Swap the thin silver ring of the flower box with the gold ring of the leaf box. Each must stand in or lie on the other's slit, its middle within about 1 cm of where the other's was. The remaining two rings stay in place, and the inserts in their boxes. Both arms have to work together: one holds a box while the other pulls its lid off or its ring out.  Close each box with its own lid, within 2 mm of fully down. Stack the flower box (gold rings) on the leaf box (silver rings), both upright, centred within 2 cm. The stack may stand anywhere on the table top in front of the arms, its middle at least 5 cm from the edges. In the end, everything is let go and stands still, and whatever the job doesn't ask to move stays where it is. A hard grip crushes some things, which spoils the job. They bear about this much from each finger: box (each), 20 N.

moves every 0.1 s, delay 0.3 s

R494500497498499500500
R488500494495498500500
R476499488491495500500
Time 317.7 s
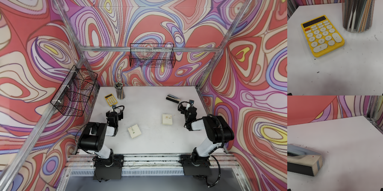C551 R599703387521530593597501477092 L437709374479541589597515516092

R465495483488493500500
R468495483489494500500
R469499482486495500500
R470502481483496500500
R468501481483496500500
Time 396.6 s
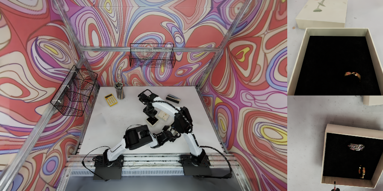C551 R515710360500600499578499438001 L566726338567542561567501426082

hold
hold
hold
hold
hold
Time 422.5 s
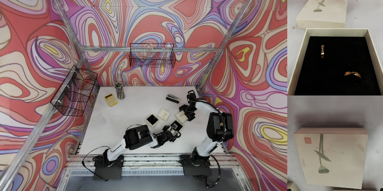C551 R591713364491599511553514416091 L566726338567542561567500426082

R496489510504498503500
R496489509504498503500
R496489509504499503500
R497491507503499502500
R498494504
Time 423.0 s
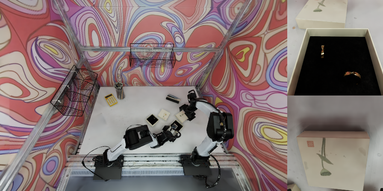C551 R591713366490599512553516416091 L566726338567542561567500426082

R499496502
R500498500
hold
hold
hold
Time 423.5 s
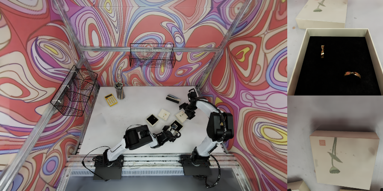C551 R590711368489598515553519417091 L566726338567542561567500426082

hold
R502506498501498500500
R504514496501497500500
R504521496
R502525495
R500524499
R499526500
R499523500
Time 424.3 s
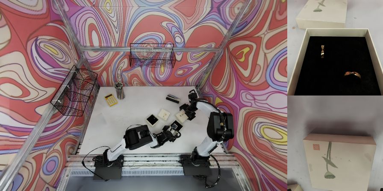C551 R591714367488598515555519418091 L566726338567542561567500426082

R499520498
R497515500
R496512501
R495512501
R495511502
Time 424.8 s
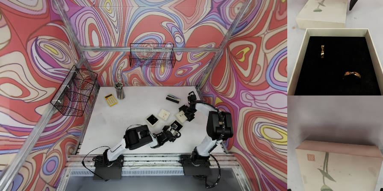C551 R592719368488598517555521419091 L566726338567542561567500426082

R495510503496500499500
R495509503496500498500
R496511502492500496500
R497514498489501493500
R499514496489501493500
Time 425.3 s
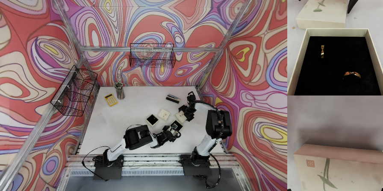C551 R591721369488598516556520419091 L566726338567542561567500426082

R501515493488502492500
R503515490486502491500
R503513492488502491500
R502511491491502493500
R502509489493502495500
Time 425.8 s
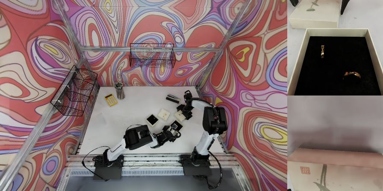C551 R590723371492599508558511419091 L566726338567542561567500426082

R503507491495502496500
R502507493496502497500
R502507494496502497500
R501507494496502498500
R500505496497501498500
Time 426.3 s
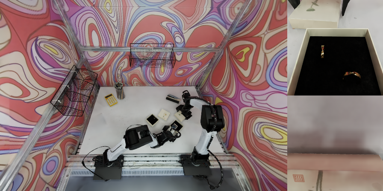C551 R590724370497600502558503418091 L566726338567542561567500426082

R500502498
hold
hold
hold
hold
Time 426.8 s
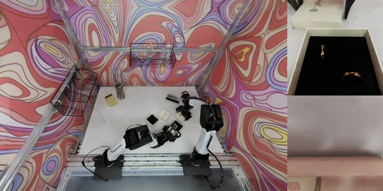C551 R590726369499600498556499417091 L566726338567542561567500426082

R500499501501500501495 L500500500500500500514
R500499501500500501495 L500499500500500500510
R500499500500500501495 L501499499500500500507
R500499500500500501495 L501499499
R500493500 L495496494
R500486500 L490493490
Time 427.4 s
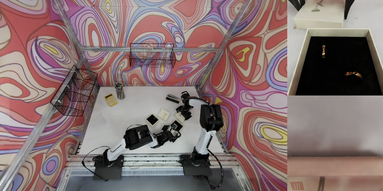C551 R590726369500600498556499417087 L566726338567542562567501426091

R497468500500499501508 L478479479499500501500
R495453499 L470465471498500502500
R484456495501499502500 L471455471498499501500
R474464491502498503500 L479446478499498498500
R465476486500497504500 L488437486500496493500
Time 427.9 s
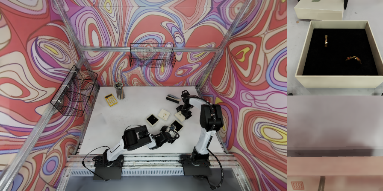C551 R590722370500600497556498417086 L561726334566545560567502426091

R471485489500498504500 L496440494501496490500
R469489490500499505500 L502452500501496488500
R464488492502500506500 L506465504501496488500
R455488491502499507500 L507470505501496488500
R465488493502499506500 L510467506502496487500
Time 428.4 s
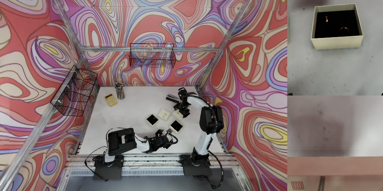C551 R581714368498600497560499420086 L550717323562554557564507424091

R465489493502500507500 L513464507503496486500
R464489493503500507500 L514462507503496485500
R457489492503500508500 L514463506503497485500
R450488492504498508500 L514466505503498486500
R449488493504499509500 L512476504502499490500
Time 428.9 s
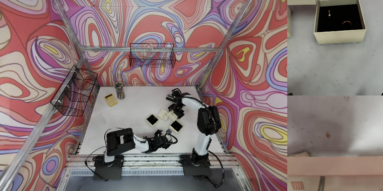C551 R568713365494600496563501422086 L548717323560556557565507425091

R451488495504499509500 L509487502501500494500
R450488497504500509500 L505494500
R450489497503499509500 L502499500
R452492496502499508500
R465496497501500507500 L500502499
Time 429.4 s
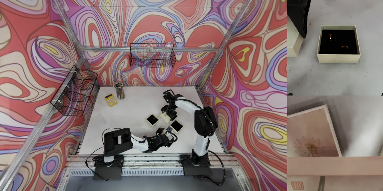C551 R550712360488599497566505425086 L551709325565547560568501426091

R471500497500501506500 L500502499
R475500498500501505500 L500502499
R475500498500500505500 L500502499
R475499498500499505500 L500502499
R478499499500500504500 L500502499
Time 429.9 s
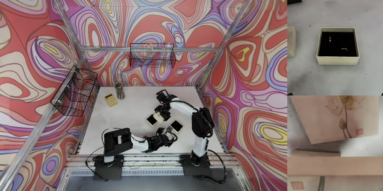C551 R536709358482598499567511427086 L551708325565547560568501426091

R482499500500500504500 L500502499
R484500500500500504500 L500502499
R485500499500500503500 L500502499
R485500499500500503500 L500502499
R484500499500499503500 L499502499
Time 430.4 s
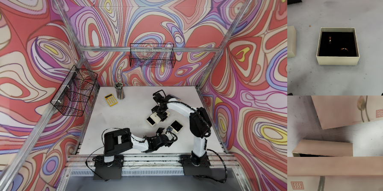C551 R530709358480598499568513428086 L551708325565547560568501426091

R487500500500499503500 L499502500
R491500501500500503500
R493500501
R494500500
R494500500
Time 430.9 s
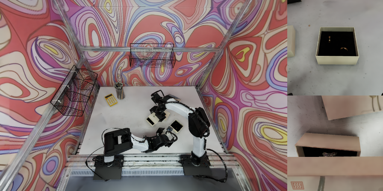C551 R527709357479598499568514428086 L551708324565547560567500426091

R494500500
R495500500
R496500500
R498501500
hold
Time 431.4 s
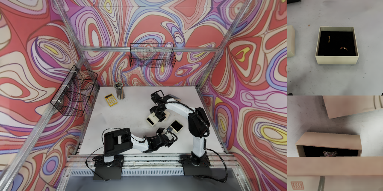C551 R526709357478598499567514428086 L551708324565547559567500426091

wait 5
R500505500
R499510501
R499510501500499500500
R500512499
R502512498
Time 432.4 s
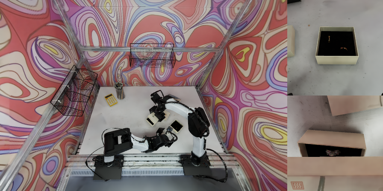C551 R525709357477597499567515428086 L551708324565547559567500426091

R502513497
R502513497
R502513498
R501511498
R501508498
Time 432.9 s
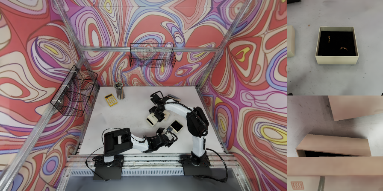C551 R524712358477597499567516428086 L551708324565547559567501426091

R502506498
R502504497
R502504497
R503504496
R502504497
